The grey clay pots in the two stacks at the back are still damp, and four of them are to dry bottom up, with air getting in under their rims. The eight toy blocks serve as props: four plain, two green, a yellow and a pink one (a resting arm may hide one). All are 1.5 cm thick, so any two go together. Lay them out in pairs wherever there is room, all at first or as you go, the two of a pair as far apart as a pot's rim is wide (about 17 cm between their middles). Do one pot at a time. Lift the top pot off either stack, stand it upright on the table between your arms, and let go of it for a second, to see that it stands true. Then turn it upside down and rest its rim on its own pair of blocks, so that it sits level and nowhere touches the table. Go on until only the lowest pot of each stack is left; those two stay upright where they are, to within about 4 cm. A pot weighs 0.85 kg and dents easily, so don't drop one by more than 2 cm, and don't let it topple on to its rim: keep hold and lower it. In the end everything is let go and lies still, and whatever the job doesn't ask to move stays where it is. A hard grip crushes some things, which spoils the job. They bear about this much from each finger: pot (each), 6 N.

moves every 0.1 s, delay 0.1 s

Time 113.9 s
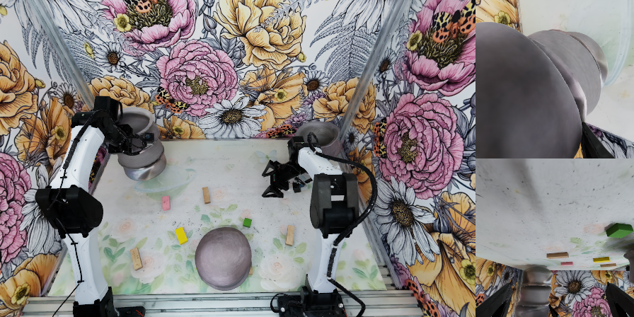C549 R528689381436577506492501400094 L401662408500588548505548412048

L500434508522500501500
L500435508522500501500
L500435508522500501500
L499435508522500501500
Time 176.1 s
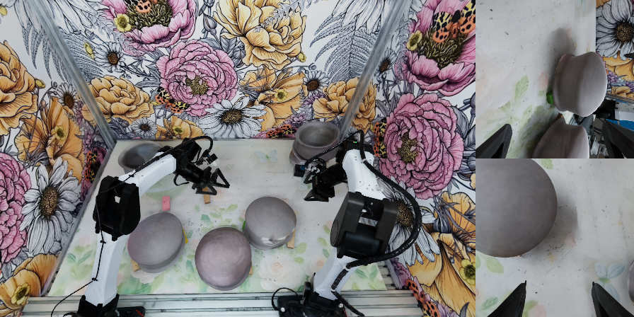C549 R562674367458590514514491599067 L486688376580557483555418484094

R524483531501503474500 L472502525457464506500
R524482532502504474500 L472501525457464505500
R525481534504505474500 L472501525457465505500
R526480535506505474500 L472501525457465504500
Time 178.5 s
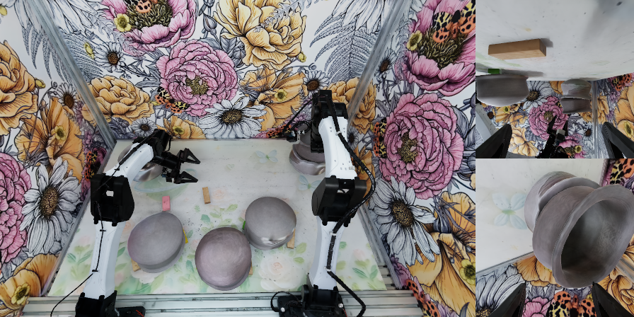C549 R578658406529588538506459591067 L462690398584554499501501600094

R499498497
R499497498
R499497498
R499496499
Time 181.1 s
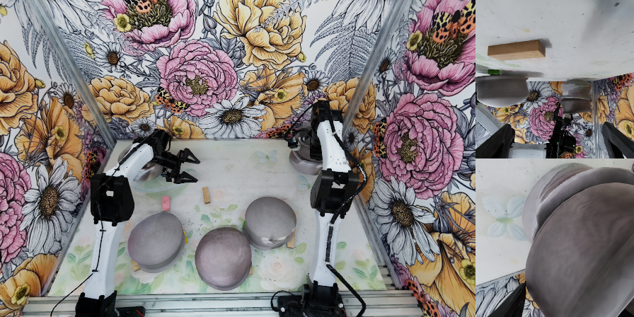C549 R583675412527592528510468594067 L462691398584554499501501600094

R501521498494500501500
R500515498495499501500
R500506498
R500498499
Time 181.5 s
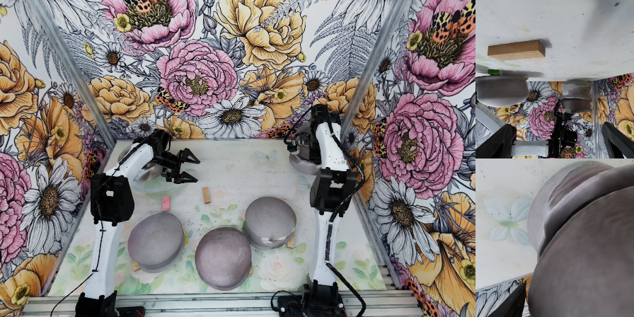C549 R583681411526594523510474596067 L462691398584554499501501600094

hold
hold
hold
hold
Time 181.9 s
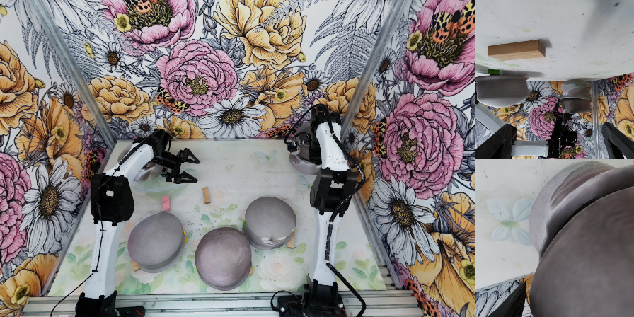C549 R583681411525594523510474596067 L462691398584554499501501600094

R500498501501500499495
R500499501501500499495
R500499501501500500495
R500499501501500500495
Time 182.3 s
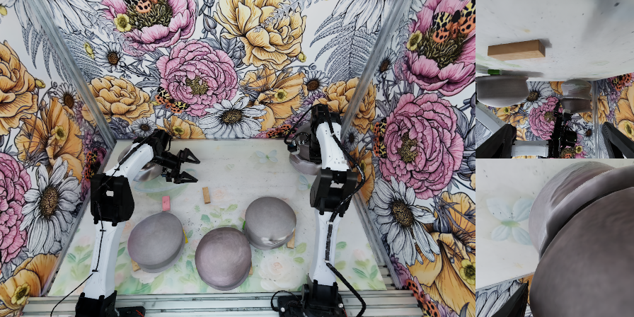C549 R583681411525594523510474596062 L462691398584554499501501600094

R500499501501500500495
R500499500500500500495
R500499500500500500495
R500498500500500500495
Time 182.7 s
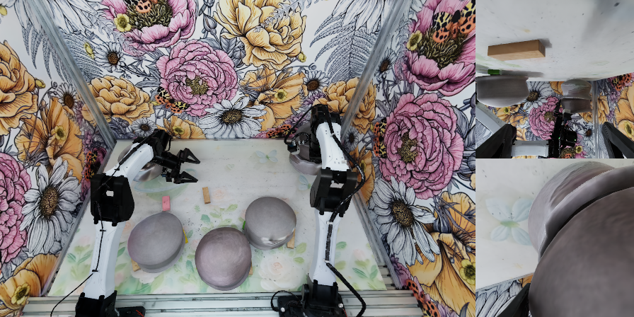C549 R583681411525594523510474596055 L462691398584554499501501600094

R500498500500500500495
R500498500500500500495
R500498500501500500495
R500498502501500499495
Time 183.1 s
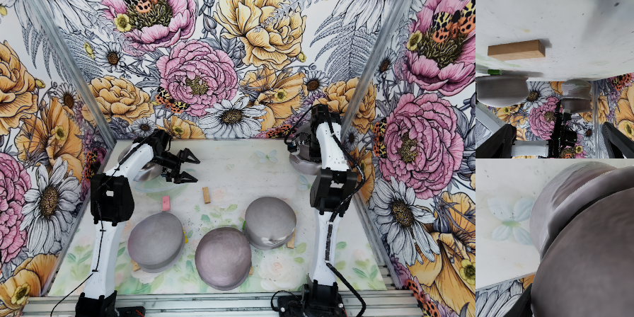C549 R583681411525594522510475596048 L462691398584554499501501600094

R500498502
R500498503
R500498504
R500498504
R500498503
R501498503
R501498503
R501498503
R501498503
R501498503
R501499503
R501499503
R501498503
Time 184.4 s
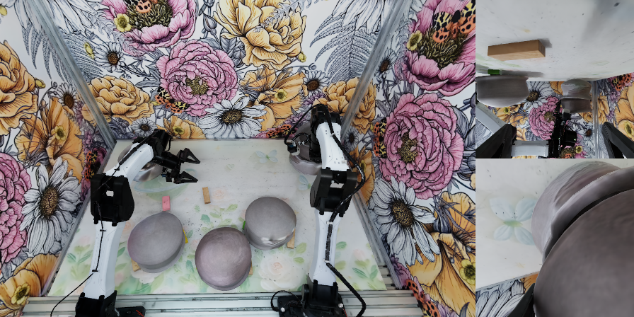C549 R583681410525594521510475596044 L462691398584554499501501600094

R501498503
R500498503502500500495
R500498503502500500495
R501498503
R501498503
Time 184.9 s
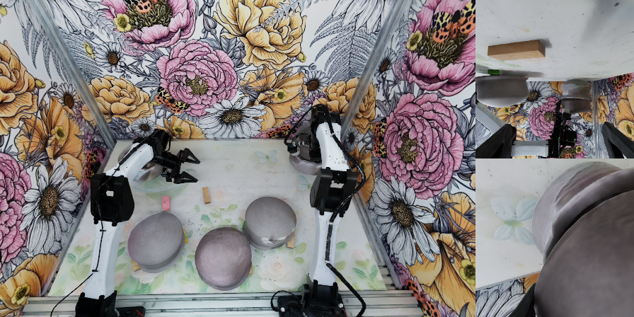C549 R583681410525594521509476597043 L462691398584554499501501600094

R500498503
R500498504502501500507
R500498504
R500498503
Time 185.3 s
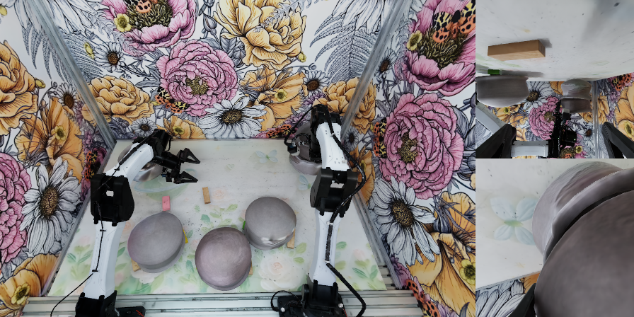C549 R583681410525594522509475596043 L462691398584554499501501600094

R500498503
R501498503
R501498503
R500498503
R500498503
R500498503
R501498503
R501498503
R501498503
R500498503
R500498503
R501498502
R501498502
R500498502
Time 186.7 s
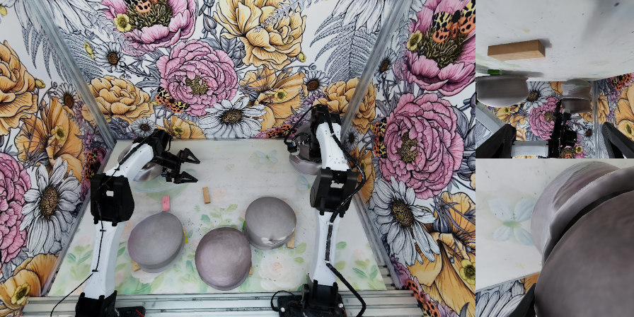C549 R583681411525594522511475596043 L462691398584554499501501600094

R501495507504499499500
R502491511507500499500
R503488514509500498500
R503486516511500498500
R503483518513500498500
R504481520514501498500
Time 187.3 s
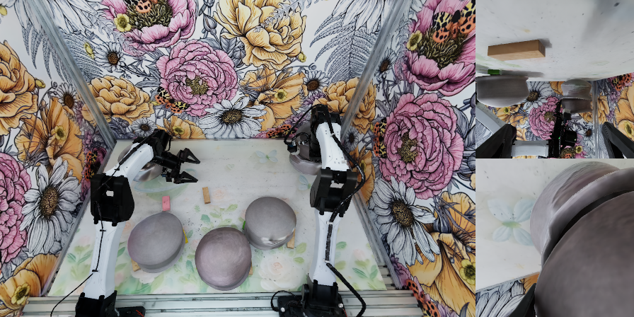C549 R583681411525594522511474596043 L462691398584554499501501600094

R503476520515501498500
R503471520516501498500
R503466520518501498500
R504461520519501498500
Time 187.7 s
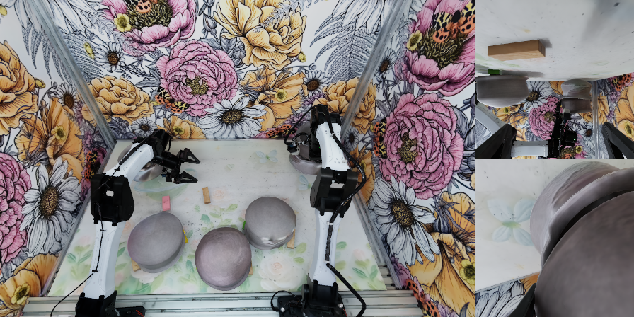C549 R583682411525594523511474596043 L462691398584554499501501600094

R503456519520501498500
R502451513519500499500
R500448506517500499500
R498443502517500500500
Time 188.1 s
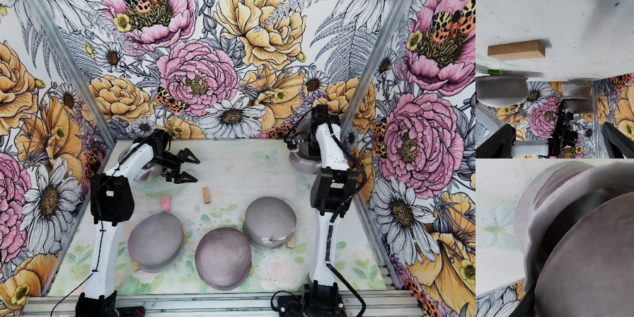C549 R584682415526592529512467594043 L462691398584554499501501600094

R495441500516500504500
R492440500516500507500
R493440501516500507500
R494438501516500506500
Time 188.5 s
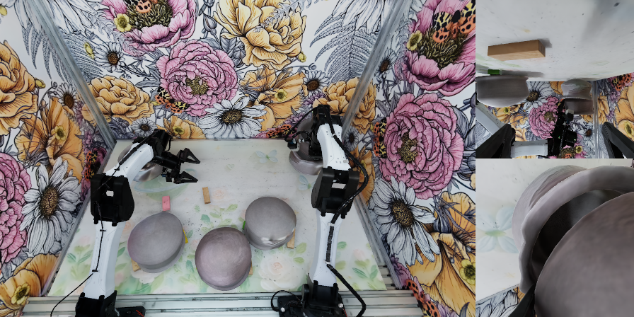C549 R583681415522593531516465592043 L462691398584554499501501600094

R496440499515499503500
R497444497513499501500
R499447494511499499500
R500448493510499498500
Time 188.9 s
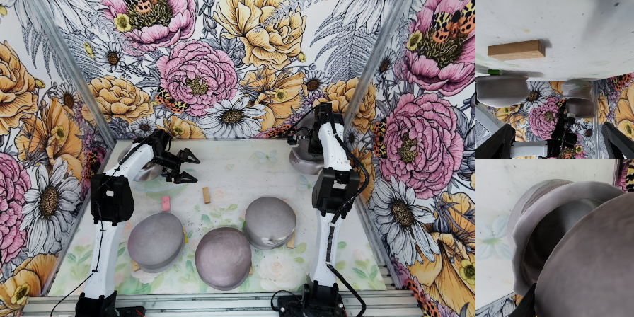C549 R582679417517592535518462591043 L462691398584554499501501600094

R501448493510499498500
R501448493510499498500
R501449493510499498500
R501452493510499498500
R501461494508499498500
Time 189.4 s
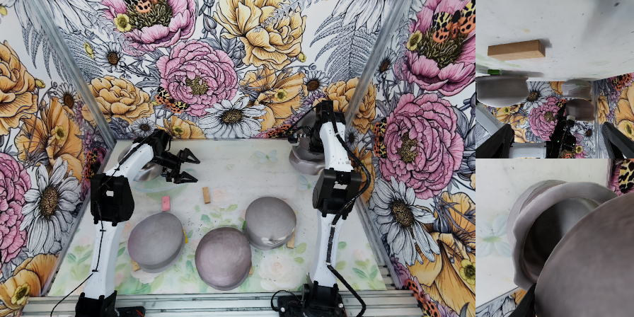C549 R582674417517591538518459589043 L462691398584554499501501600094

R500475496505499499500
R500494499
R500509501
R500515501496499500500
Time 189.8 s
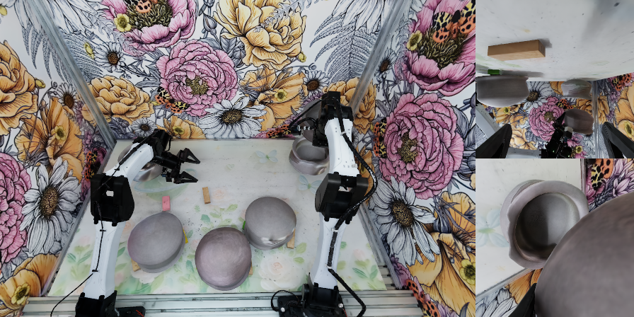C549 R582662416519587546517451585043 L462691398584554499501501600094

R500515502497500500500
R500514503
R500513504
R500513504
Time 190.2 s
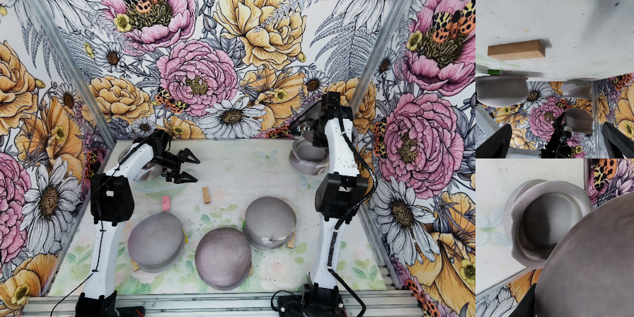C549 R582663415519587545516452586043 L462691398584554499501501600094

R500511504
R500510504
R500508504
R500504503
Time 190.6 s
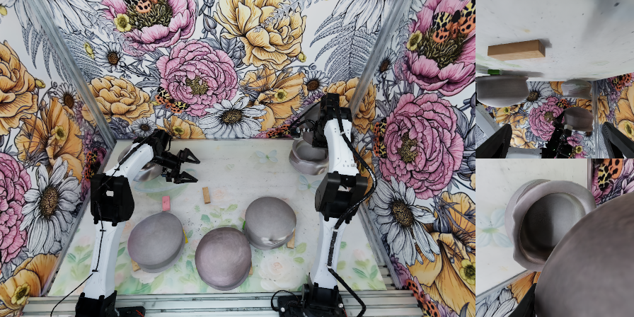C549 R582665415518588544517454587043 L462691398584554499501501600094

R501500502
R501497501
R501495501
R500496500
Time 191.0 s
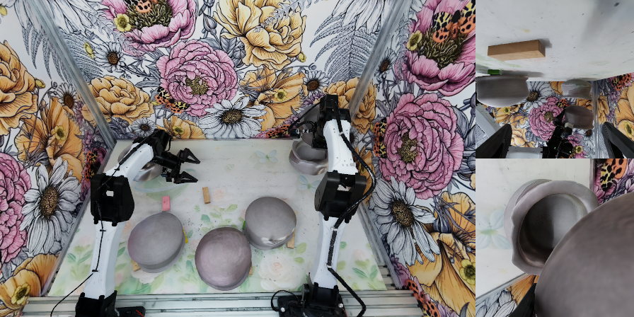C549 R582667416518588543517454587043 L462691398584554499501501600094

R501496499
R501496499
R486493500504494503500
R471489502508488505500
R458488495509485506500
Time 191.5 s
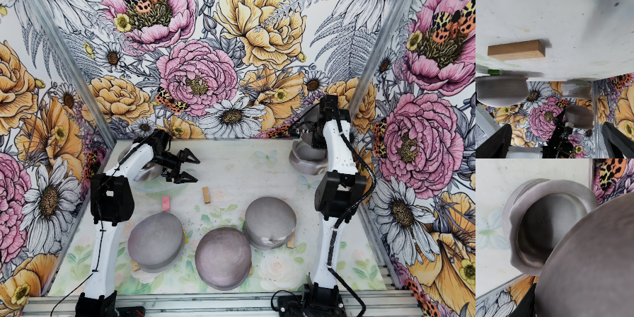C549 R582669416518588544517454587043 L462691398584554499501501600094

R447476489511482505500
R434465486514480504500
R426460487517479503500
R423470486515479503500
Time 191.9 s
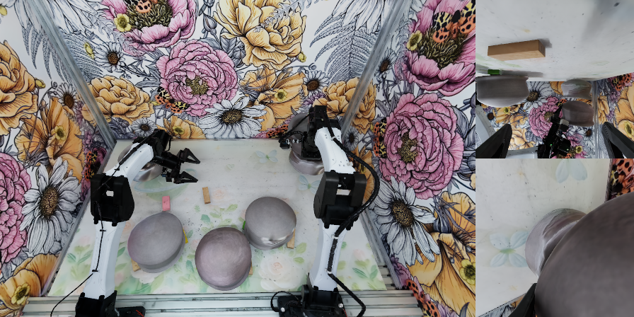C549 R568674410509589544508456589043 L462691398584554499501501600094

R424484483512480502500
R428503481507480502500
R432517477503481502500
R435521475500481502500
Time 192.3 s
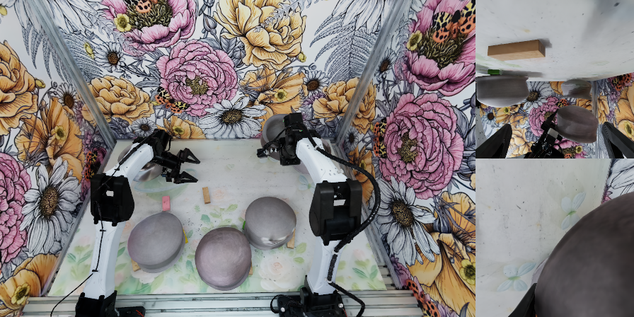C549 R545675404499587550491450586043 L462691398584554499501501600094

R434519473500481502500
R432512474500480502500
R430508474500480502500
R432506476500481502500
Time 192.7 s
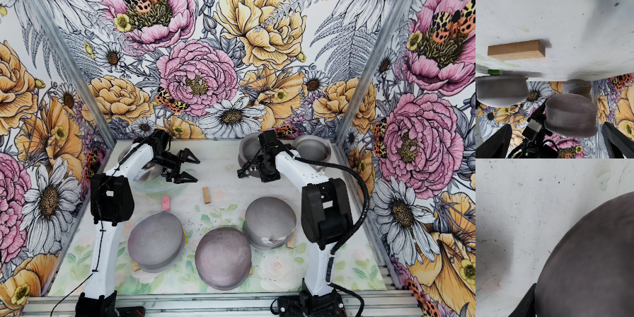C549 R525688393492590542474458587043 L462691398584554499501501600094

R436511477498481502500
R446517479496484501500
R455525481494486499500
R468532485493489498500
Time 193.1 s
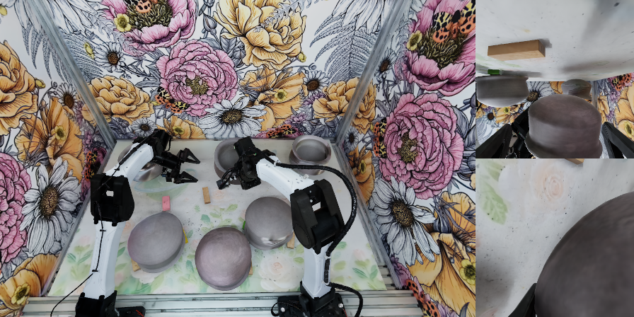C549 R505689387484590541460456580043 L462691398584554499501501600094

R478534489493492498500
R488530493494495499500
R493527495495496499500
R498525493495497499500
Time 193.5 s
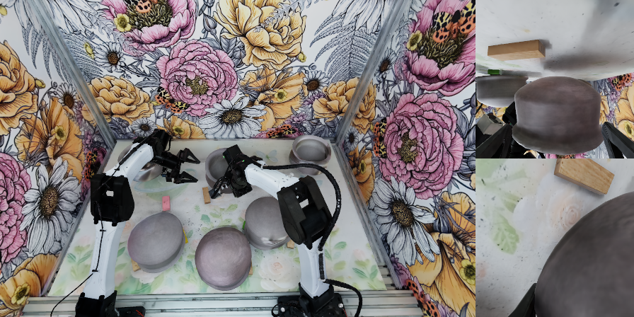C549 R498698384484592535454462580043 L462691398584554499501501600094

R501526490493497498500
R503526486491497497500
R504525484491497497500
R504521484491497497500
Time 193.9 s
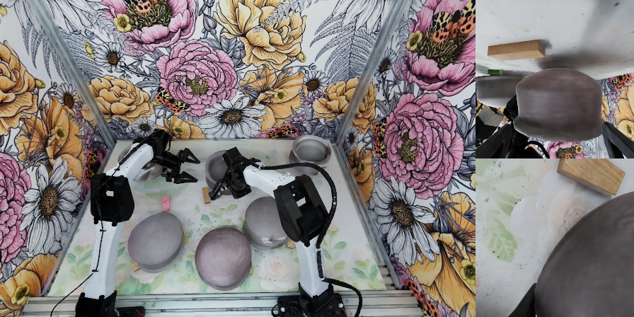C549 R498702384485593534453463580043 L462691398584554499501501600094

R503516485492497498500
R502514487493497498500
R502513487493497498500
R502513487493497498500
R503513487493497498500
R502512487493497498500
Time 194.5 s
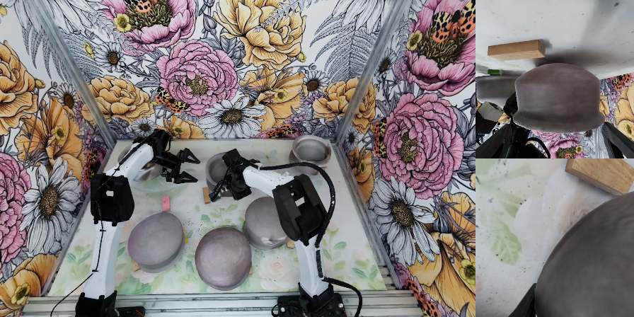C549 R498704384485593532453465581043 L462691398584554499501501600094

R503510488494498499500
R503507490495498499500
R503507490495498499500
R502507490495498499500
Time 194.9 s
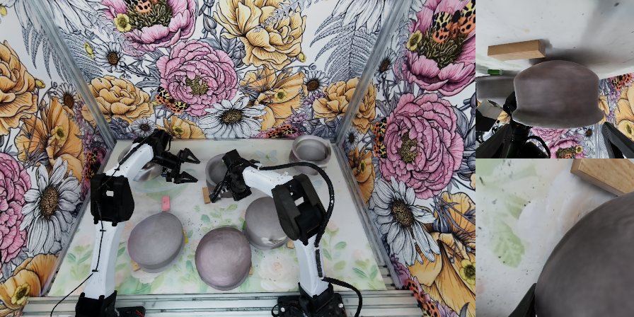C549 R498705383485594531452466581043 L462691398584554499501501600094

R502507490495499499500
R502507490495499499500
R502507490495500499500
R502507491496500499500
